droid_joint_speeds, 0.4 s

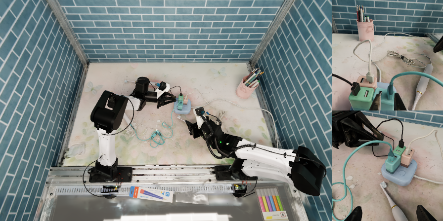R joints 54 57 20 7 25 15, 235 -98 135, 80 39 -45, 43 -90 -1, 64. L joints -21 119 61 35 68 19, 364 -8 127, -2 -99 -15, -100 1 5, 17. Camera -157 50 930, 49 -2 -87, -2 -100 1

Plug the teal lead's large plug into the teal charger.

[-0.01, -0.01, 0.00, 0.00, -0.01, -0.01, 0.30, 0.18, -0.21, 0.04, -0.48, 0.15, 0.24, 0.49]
